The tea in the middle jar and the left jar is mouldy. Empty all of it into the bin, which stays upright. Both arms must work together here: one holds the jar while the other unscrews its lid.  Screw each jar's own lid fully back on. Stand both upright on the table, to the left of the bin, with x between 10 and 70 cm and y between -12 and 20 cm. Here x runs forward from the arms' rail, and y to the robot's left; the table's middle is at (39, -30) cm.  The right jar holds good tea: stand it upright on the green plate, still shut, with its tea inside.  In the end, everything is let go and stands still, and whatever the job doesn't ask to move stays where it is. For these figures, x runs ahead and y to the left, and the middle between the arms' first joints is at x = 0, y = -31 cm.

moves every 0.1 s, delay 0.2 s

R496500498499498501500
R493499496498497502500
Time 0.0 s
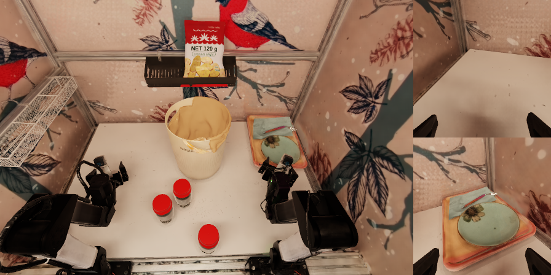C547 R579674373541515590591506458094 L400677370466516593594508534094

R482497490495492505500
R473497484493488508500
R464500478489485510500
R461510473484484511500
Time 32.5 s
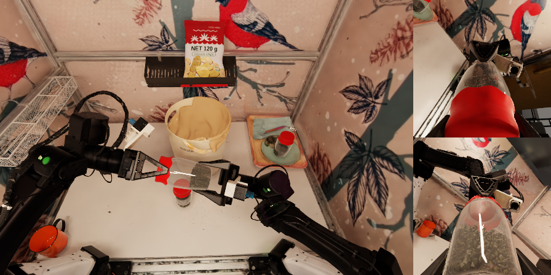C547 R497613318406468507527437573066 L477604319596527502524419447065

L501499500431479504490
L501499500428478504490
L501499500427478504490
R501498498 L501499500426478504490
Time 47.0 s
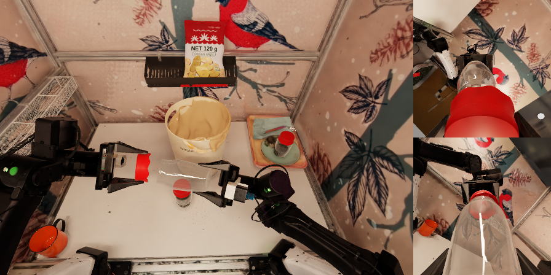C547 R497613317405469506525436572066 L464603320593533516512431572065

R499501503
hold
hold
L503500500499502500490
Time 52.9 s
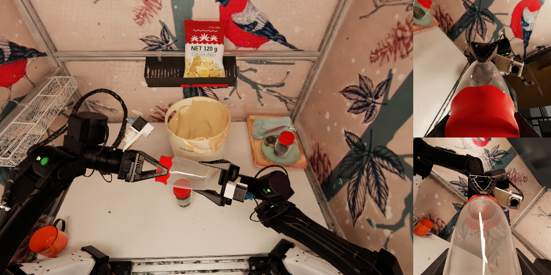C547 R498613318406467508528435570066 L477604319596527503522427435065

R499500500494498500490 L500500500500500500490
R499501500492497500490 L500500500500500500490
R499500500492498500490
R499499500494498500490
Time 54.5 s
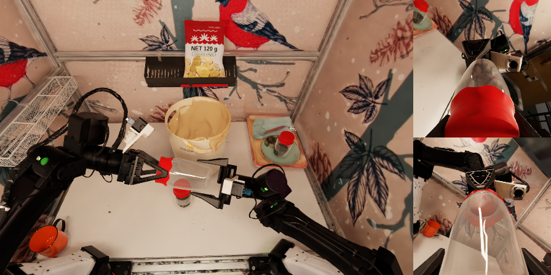C547 R497614319405470508525441577084 L477604318596527502520432430065

R538511487500496500500 L495505504502498502490
R535514486498494498500 L487513509507496506490
R534515486497493498500 L479521514512495509490
R521512485497492498500 L472529517516494514490
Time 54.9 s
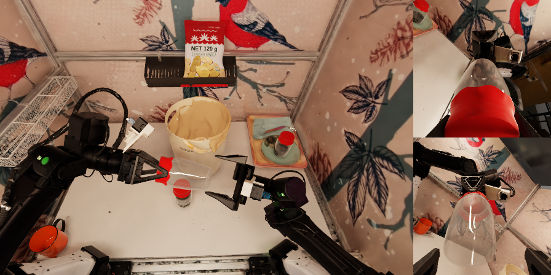C547 R509613319407466511531438572093 L477604319596527502521432430065

R509510485498492498500 L469534518518495516490
R500508487497493498500 L476528511514497514490
R499510493497495498500 L474529510514498515490
R499511497496497498500 L471532511514499517490
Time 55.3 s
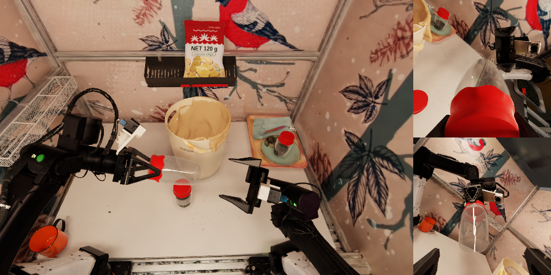C547 R516613317406466508529437572093 L469610324593535513532446422065

R499511499496498498500 L474529510511499515490
R499509501496499498500 L473532509511501517490
R499506501497500499500 L471535509511502519490
R499504502 L473531507509501517490
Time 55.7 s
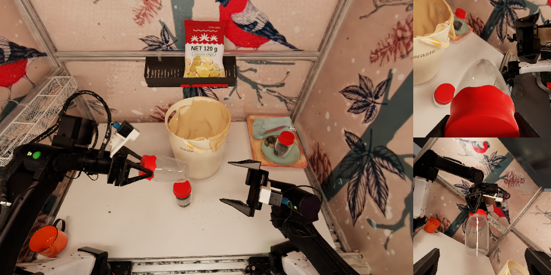C547 R516615316406467506526437573093 L462616328587544521539462416065

R500503502 L471533507508502518490
L469534507509504520490
L473531506506504517490
L471533506506505519490
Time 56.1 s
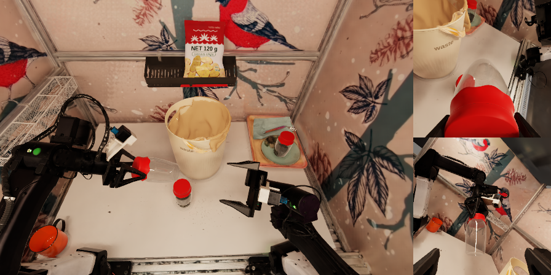C547 R516616316405468506525439575093 L455623332580554526543478412065

L469534506506506520490
L473529504505505517490
L472531505504507519490
L470533506504509521490
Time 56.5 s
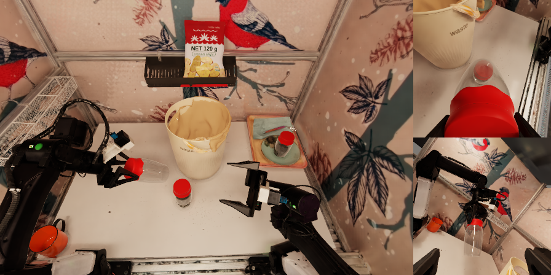C547 R516616316405468506525439575093 L447631336572563529542494410065

L475528503502507518490
L472530504501508519490
L470531505501510521490
L466535509501512524490
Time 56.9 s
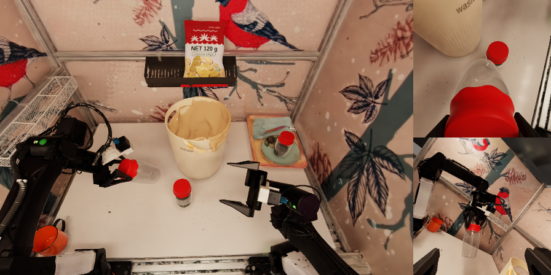C547 R516616316405468506525439575093 L440638340562572529536507407065

L465537510500514525490
L465536510499515525490
L465534510499516525490
L467532510497517525490
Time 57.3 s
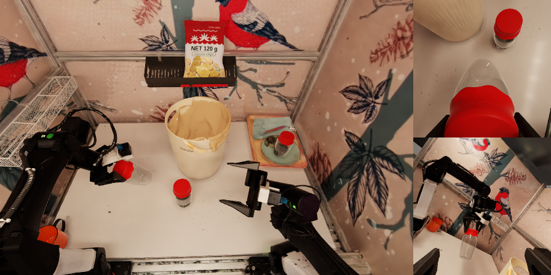C547 R516616316405468506525439575093 L432647344550583526523516404065

L468529509496518524490
L469526509495519523490
L470522509495520522490
L472519508493521521490
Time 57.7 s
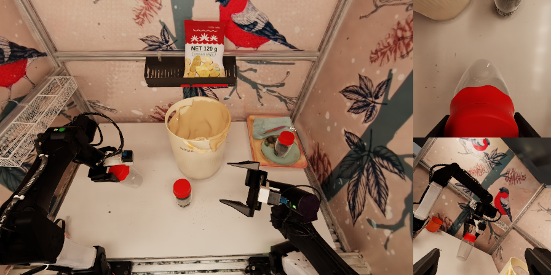C547 R516616316405468506526439575093 L424657349535592517503518402065

L473519507491522521490
L476519504490521519490
L477520499488519517490
L482521494489515514490
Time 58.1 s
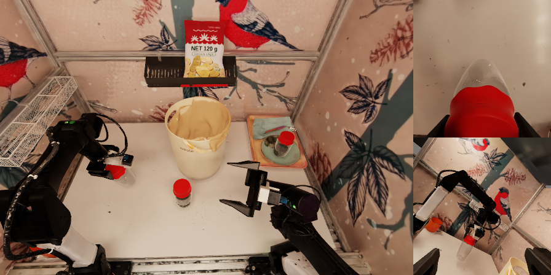C547 R516616316406468506526439575093 L416664356520598509481513403065

L486521491491511511490
L490519489492508508490
L493519487493505506490
L494518488493503504490
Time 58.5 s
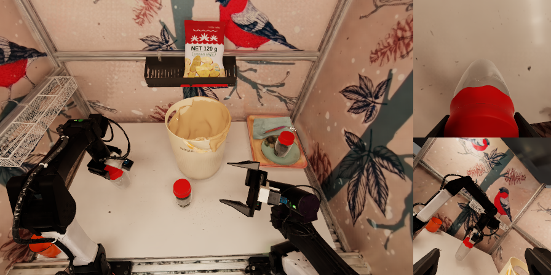C547 R516616316406468506526439575093 L412670358510599502467506406065

L496517487493502503490
L496515488493501503490
L496515487493501503490
L496512487493501503490
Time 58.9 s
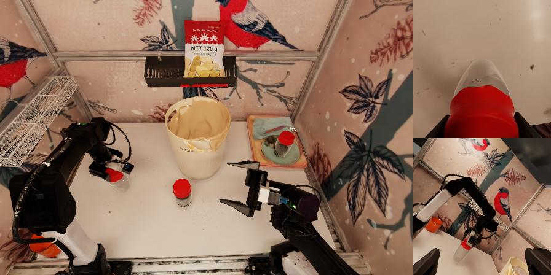C547 R516616316406468506526439575093 L412674358509600502464505407065

L496512486493501503490
L496513486493500503490
L497512485492500503490
L497509485492500503490
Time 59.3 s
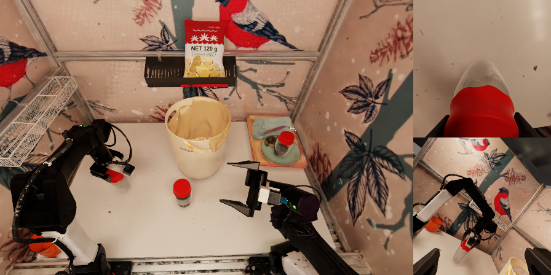C547 R516616316406468506526439575093 L412676358509600502464505407065

L497506486493500503490
L496505485492500503490
L496506484492500503490
L497505485492500502490
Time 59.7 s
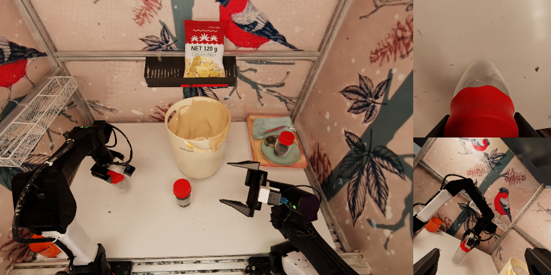C547 R516616316406468506526439575093 L412678358508600502463505407065

L498504486494500501490
L498504487494500501490
L498504488494500501490
L499504489495500501490
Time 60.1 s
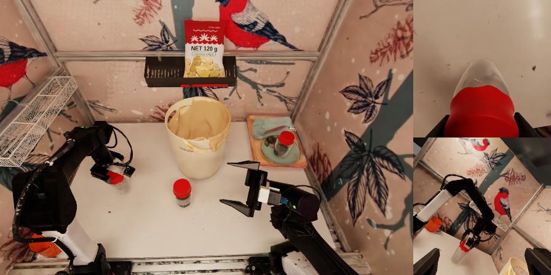C547 R516616316406468506526439575093 L411678357507600501463503407065

L499504489495500500530
L500504489495500500530
L500503489495500500525
hold
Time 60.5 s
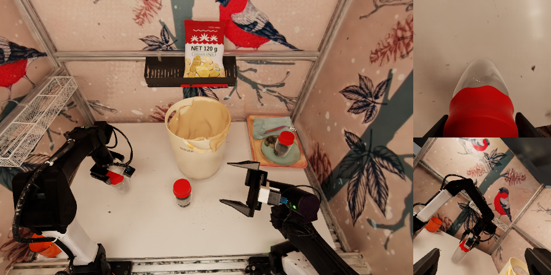C547 R516616316406468506526439575093 L411679356506600498463501407081

L500497505
L500497507
L500490507503500500500
L501483507
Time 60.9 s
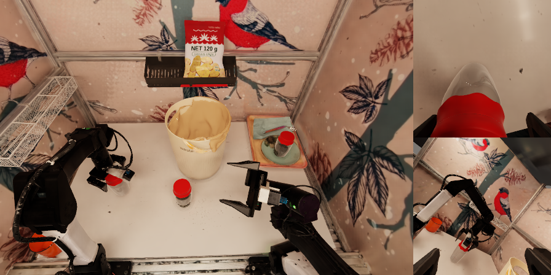C547 R516616316406468506526439575093 L411680353506600493463496407093

L502470506
L504461503
L517465495501505501500
L529473488499508503500
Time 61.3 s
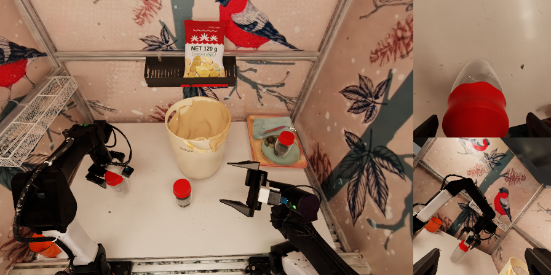C547 R516616316406468506526439575093 L411674355506600496463498407093

L531484484498508503500
L532484485501507504500
L533483487504507504500
L536482487506508504500
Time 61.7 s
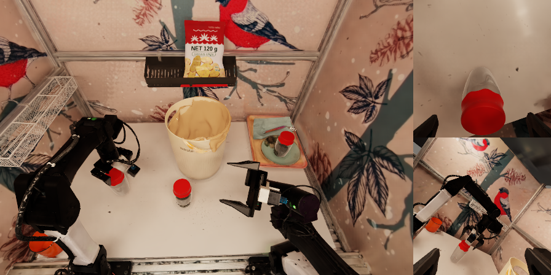C547 R516616316406468506526439575093 L420668352503600492453495412093

L527485490505505503500
L526488492505504503500
L528489492505504503500
L536489492506507503500
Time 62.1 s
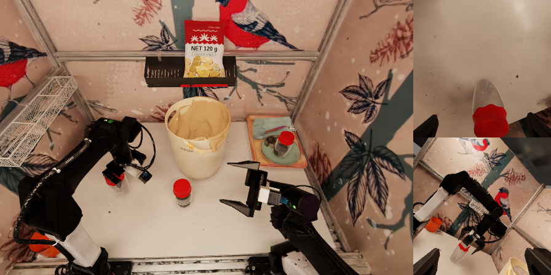C547 R516616316406468506526439575093 L432666348498600493443494418093

L530489494506505502500
L529491497506505501500
L531493498506505502500
L539494497507507502500
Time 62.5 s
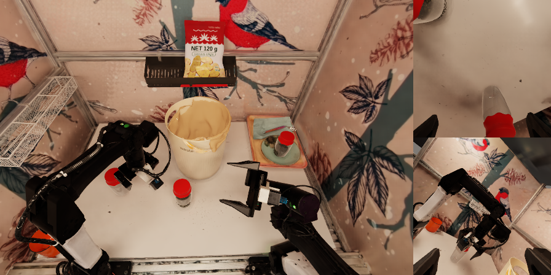C547 R516616316406468506526439575093 L443664345494600496435493424093

L532497498505505502500
L530499500505504502500
L532499503506505502500
L541499502507508501500
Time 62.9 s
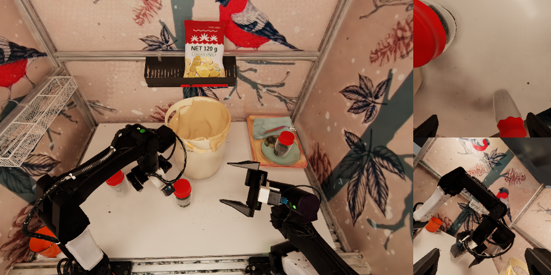C547 R516616316406468506526439575093 L454664342491600500428494431093

L534499501506506500500
L531500502506505500500
L529500504506504500500
L531500505507505499500
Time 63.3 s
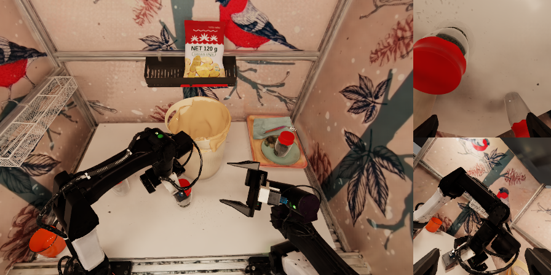C547 R516616316406468506526439575093 L465665341488599504421493439093

L529500503506505499500
L524499504506504498500
L519498506506502498500
L516498507505501498500
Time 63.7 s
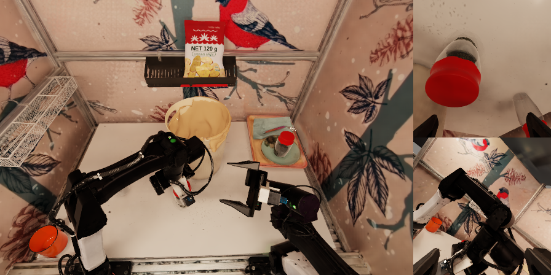C547 R516616316406468506526439575093 L473666340487599507417493444093

L516498506505501497500
L516498506505501497500
L515498505504501497500
L516499505504501497500
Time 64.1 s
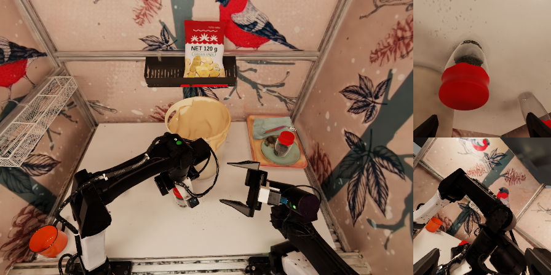C547 R516616316406468506526439575093 L476667340486599510415494447093

L516499505504501497500
L513499505504501497500
L511497506504500497500
L508497507504499497500
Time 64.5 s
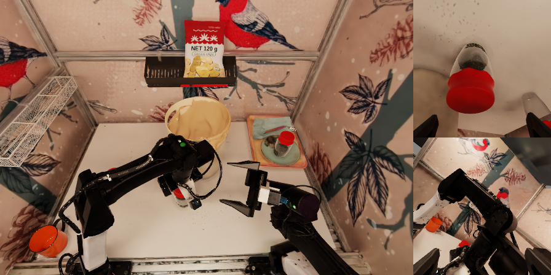C547 R516616316406468506526439575093 L479667340486598511414494449093

L507497507504499497500
L507497506503499497500
L507498506503499497500
L507498505503499497500
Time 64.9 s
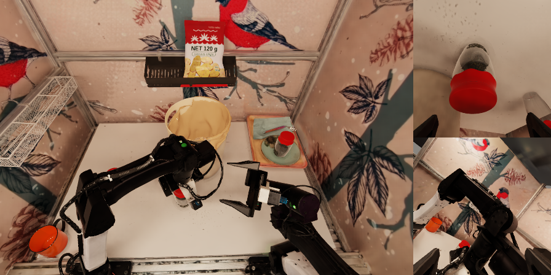C547 R516616316406468506526439575093 L479667340486598512414494450093

L504499503
L503499502
hold
hold
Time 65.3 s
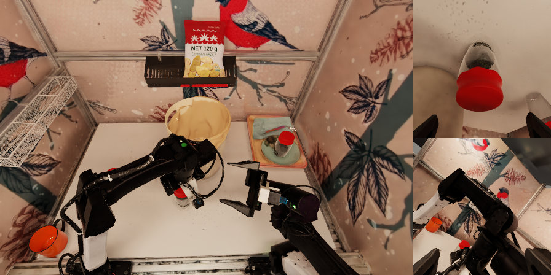C547 R516616316406468506526439575093 L481667341489598514414497449093

hold
L499508502
L498516503
L497517503
L496518503
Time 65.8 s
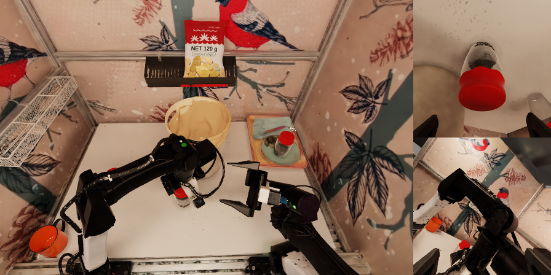C547 R516616316406468506526439575093 L481667342489598515414499449093

L497514504
L496514504
L495512504
L495510505
